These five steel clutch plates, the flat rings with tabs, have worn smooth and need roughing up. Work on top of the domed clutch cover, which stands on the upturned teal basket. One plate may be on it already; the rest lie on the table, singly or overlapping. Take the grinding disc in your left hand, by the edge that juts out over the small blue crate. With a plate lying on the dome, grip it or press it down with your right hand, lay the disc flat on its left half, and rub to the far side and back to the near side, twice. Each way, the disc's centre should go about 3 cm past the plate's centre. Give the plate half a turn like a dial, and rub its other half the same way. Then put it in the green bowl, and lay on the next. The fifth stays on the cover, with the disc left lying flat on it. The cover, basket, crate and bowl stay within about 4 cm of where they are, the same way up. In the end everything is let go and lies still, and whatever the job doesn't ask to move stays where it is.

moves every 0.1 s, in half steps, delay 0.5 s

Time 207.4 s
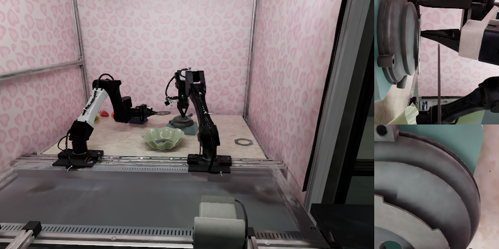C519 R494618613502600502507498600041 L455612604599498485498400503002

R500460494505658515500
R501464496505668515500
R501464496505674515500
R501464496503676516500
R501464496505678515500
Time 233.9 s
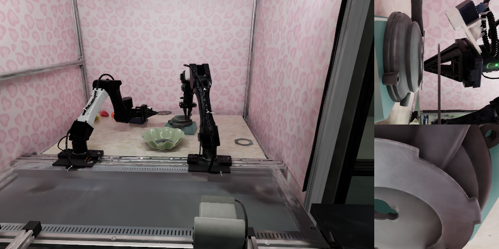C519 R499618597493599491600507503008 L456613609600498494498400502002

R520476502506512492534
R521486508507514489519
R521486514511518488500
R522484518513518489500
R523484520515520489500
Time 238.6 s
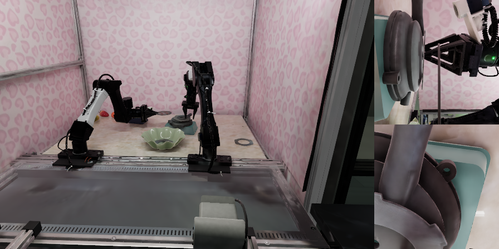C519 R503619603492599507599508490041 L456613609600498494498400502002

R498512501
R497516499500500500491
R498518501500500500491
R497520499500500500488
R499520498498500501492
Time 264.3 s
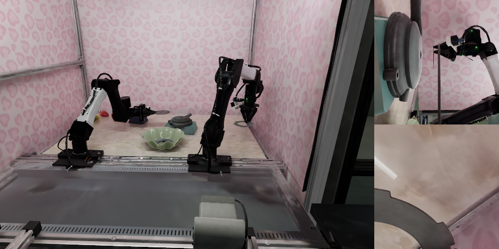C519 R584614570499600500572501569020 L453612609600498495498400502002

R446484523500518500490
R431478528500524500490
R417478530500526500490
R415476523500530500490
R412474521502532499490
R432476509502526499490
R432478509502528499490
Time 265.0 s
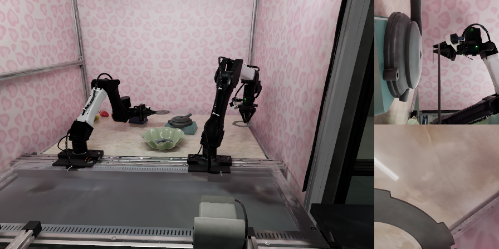C519 R581614572499600499575501567020 L453612609600498495498400502002

R428480512502530499490
R417482517501532497490
R430482511502526499490
R432482511502528499490
R433482513502532499490
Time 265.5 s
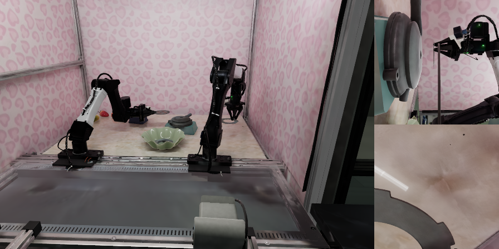C519 R565613580499600499582501557020 L453612609600498495498400502002

R420482519502534499490
R434482517504526499490
R436482522504528499490
R437486526502532499490
R426486532502534499490
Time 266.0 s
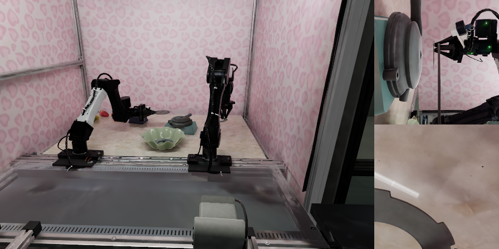C519 R552613585500600499589501546020 L453612609600498495498400502002

R436494524500526500490
R435498520498526501490
R436498522497530499490
R424496530499532498490
R436496522500526500490
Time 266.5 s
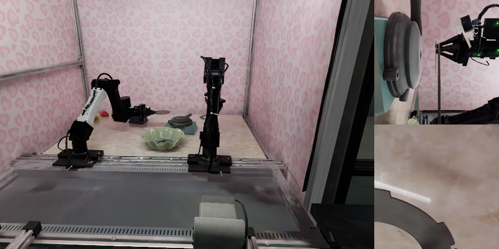C519 R538611590501600500595499532020 L453612609600498495498400502002

R437496520500526500490
R438494522500530500490
R425494530500532500490
R439496519500524500490
R436502518498524501490
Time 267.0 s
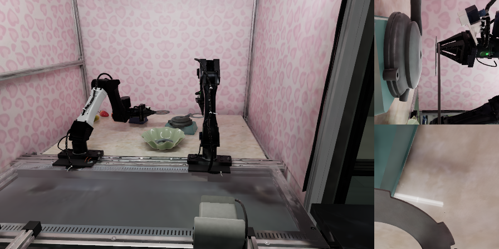C519 R524612596501600500598499520020 L453612609600498495498400502002

R438506515497528499490
R445506519498526501490
R452522513500520500490
R466534504498518501490
R482534503499514503490
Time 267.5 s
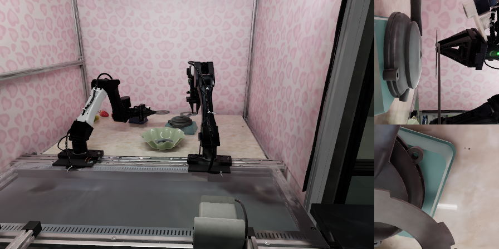C519 R510612602501600500600499507020 L453612609600498495498400502002

R492534500500510506490
R497534490499506503490
R499530484500504500490
R499520484 L525498486498504501499
R500520479 L551498469498508501499
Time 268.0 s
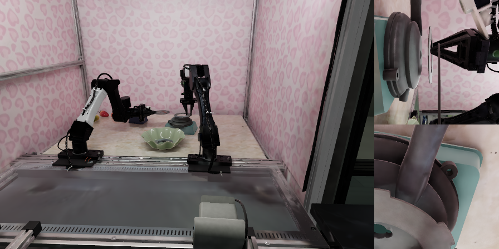C519 R502615605502600499600498495020 L453612609600498495498400502002

R498518482 L553498469498508501499
R500518481 L567498460500510500499
R500518481495502497490 L568498464502506499499
R500518479493502498490 L566498469502504499499
R500518479493502498490 L549496483
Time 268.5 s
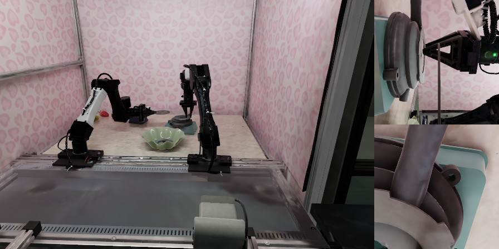C519 R502618605501600501600499492020 L454612609600498494498400503002

R500516481493502498490 L537508492
R500516481493502498490 L530518501501494497499
R500516479492502496490 L528524504501494497499
R500516479492502496490 L526522504503494495499
R500518479491502497490 L523506501505496494499
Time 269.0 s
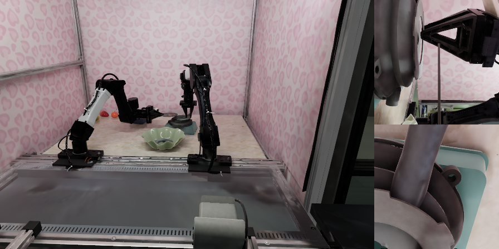C519 R502618605501600502600500492020 L468613598599499484499400504002

R500516479493502498490 L518502503505498496499
R500516481493502498490 L510506505
R500518481493500498490 L508512506501498502499
R500516481492500496490 L508518504
R500516479491500497490 L508522504
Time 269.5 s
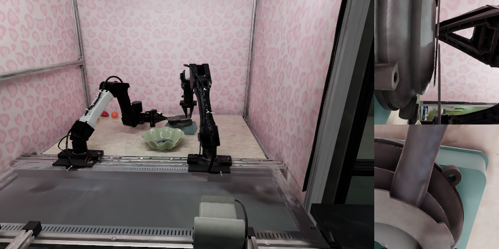C519 R502618605501600502600500492020 L472618597599499485499400505002

R500516479491500497490 L508526504497498505499
R500516481493500498490 L505524503495498506499
R500516481493500498490 L505524503494498506499
R500516481493500498490 L505522503491498505499
R500516481492500496490 L505522503489498505499
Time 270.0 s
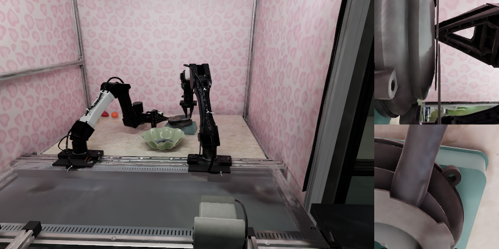C519 R502618605501600502600500492020 L473618597599498485498400502002

R500516481492500496490 L505522503489498505499
R500516481492500496490 L505522503489498505499
R500516481492500496490 L505522503489498505499
R500516481492500496490 L504522501489498505499
R500516481492500496490 L503522501491498505499
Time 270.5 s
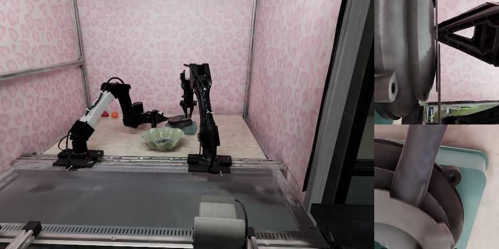C519 R502618605501600503600500492020 L473619597599498485498400499002

R500516481492500496490 L503522501491498505499
R500516481492500496490 L503522501491498505499
R500516481492500496490 L500522500489498505499
R500516481491500497490 L500522500489498505499
R500516481491500497490 L500522500489498505499
R500516481492500496490 L498506521497484499499
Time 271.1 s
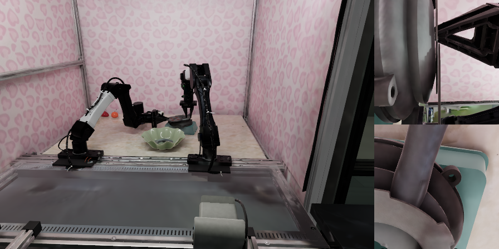C519 R502618605501600503600500492020 L473619597599498485498400499002

R500516481492500496490 L497492543505472494499
R500516481492500496490 L498494566501456496499
R500516481491500499490 L497498585497446497499
R500516481491500499490 L496498589495442497499
R500516481491500499490 L496500589495438497499
R498516482491498499490 L494500575495448497499
R498516482491498499490 L494500561495458497499
R500516481491498499490 L491500545495470497499
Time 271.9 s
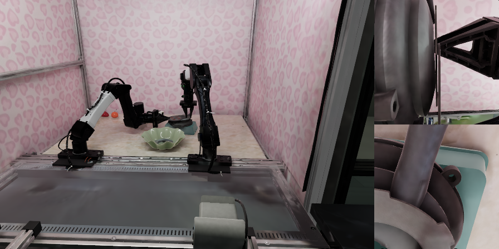C519 R502618605501600503600500491020 L475618601600497494497400499002

R500516481491498499490 L490498535492478496499
R498516482491498499490 L489500504493500498499
R498516482491498499490 L490502474494522500499
R500516481491498499490 L488502449498538501499
R498516482491498499490 L488504428501552502499
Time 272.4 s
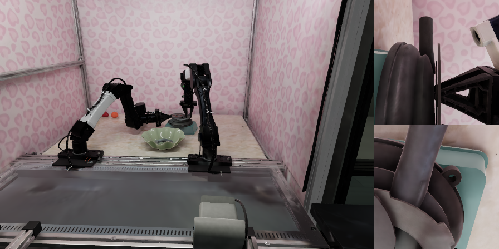C519 R502618605501600503600500490020 L477618611598496520496400500002

R498516482491498499490 L488504409503562503499
R498516482491498499490 L489502397505566503499
R498516482491498499490 L485500400507564502499
R498516482491498499490 L487498404509560501499
R499516484491498499490 L486498423509548501499
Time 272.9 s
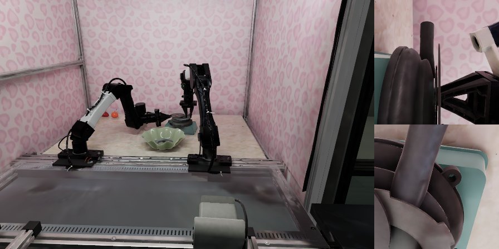C519 R502618605501600503600500490020 L476618611598496519495400503002

R499516484491498499490 L486496442510536499499
R499516484493498498490 L487494458512526498499
R499516484493498498490 L487492466515520495499
R499516484491498499490 L490494495510502497499
R499516484491498499490 L491494524508486498499
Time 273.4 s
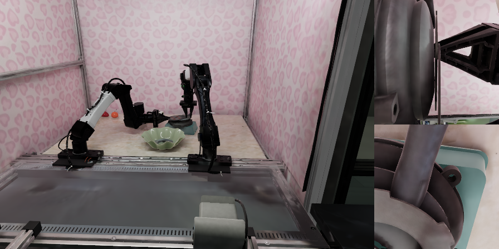C519 R502618604501600503600499490020 L475618599600497491497400501002

R499516484493498498490 L490496549504472499499
R499516484493498498490 L490496568499460498499
R499516484491498499490 L495496583495448497499
R498516482491498499490 L494496594493440498499
R498516482491498499490 L495498592493440498499
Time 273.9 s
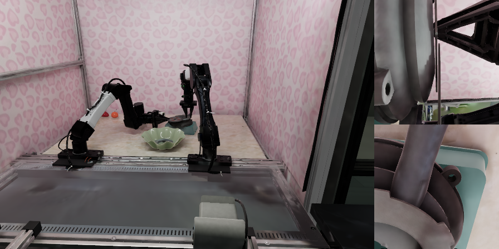C519 R502618604501600503600499490020 L474619596599497484496400499002

R498516482491496499490 L495498585495442497499
R498516482491496499490 L492498568496454499499
R498516482491496499490 L491498553496464499499
R498516482491496499490 L489498539494474500499
R498516482491496499490 L491498530493480498499
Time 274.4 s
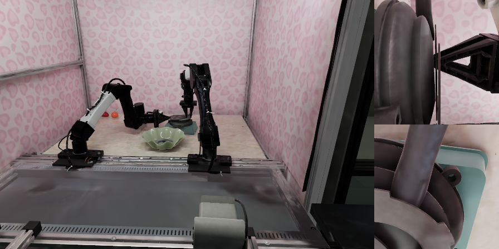C519 R502618605501600503599499490020 L476618604600496503496400499002

R498516482491496499490 L490500501494502500499
R498516482491496499490 L490502474494522502499
R498516482491496499490 L488502449497538503499
R498516482491496499490 L488504428497552505499
R498516482491496499490 L488504409501562504499
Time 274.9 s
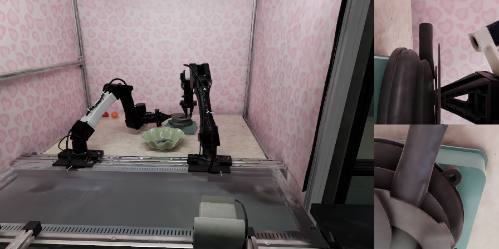C519 R502618605501600503599499489020 L477618612597495522495400500002

R498516482491496499490 L489502399504566505499
R498516482491496499490 L490502413503556503499
R498516482491496499490 L488500416503552503499
R498516482491498499490 L488498420505548503499
R498516482491498499490 L487498431505540503499
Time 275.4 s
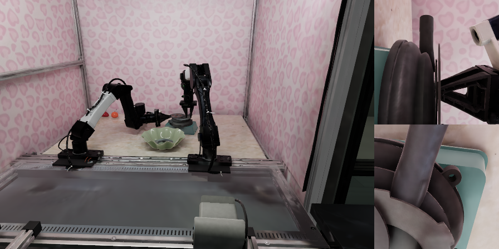C519 R502618605501600503599499490020 L476618609599495514495400502002

R498516482491498499490 L487496445506532500499
R498516482491498499490 L488494454506526500499
R498516482491498499490 L488492462510522499499
R498516482491498499490 L489490466513518496499
R499516484491498499490 L493476479504510499499
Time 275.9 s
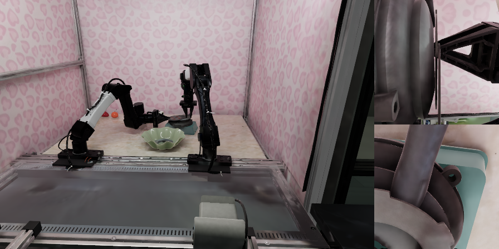C519 R502618605501600503599499490020 L475618600600496491496400500002

R499516484491498499490 L496462493494502502499
R498516482491498499490 L496462493
R498516482491498499490 L496464493
R498516482491498499490 L495466491
R498516482491498499490 L496466493
